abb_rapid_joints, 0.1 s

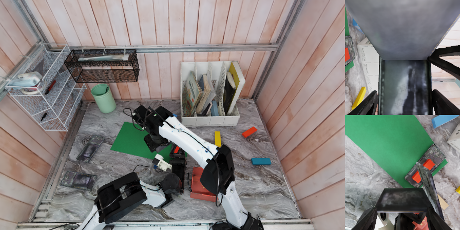R joints 44 122 125 -83 13 15, 344 -26 185, 26 -4 -96, 44 -88 16, 65. L joints -66 133 64 82 -55 -85, 330 -107 151, 97 -18 13, -11 13 99, 75. Camera -77 -55 889, 63 -4 -78, -9 -100 -2
T_ROB_R: MoveAbsJ [44.1,122.1,125.1,-83.0,12.7,14.7], vmax, fine, tool0;
T_ROB_R: g_MoveTo 65.2;
T_ROB_L: MoveAbsJ [-66.5,132.9,64.3,81.9,-55.4,-85.2], vmax, fine, tool0;
T_ROB_L: g_MoveTo 75.5;

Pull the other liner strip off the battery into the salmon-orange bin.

T_ROB_R: MoveAbsJ [44.1,122.0,124.9,-82.8,12.5,14.7], vmax, fine, tool0;
T_ROB_R: g_MoveTo 66.5;
T_ROB_L: MoveAbsJ [-66.5,132.9,64.5,82.7,-55.4,-84.7], vmax, fine, tool0;
T_ROB_L: g_MoveTo 57.7;
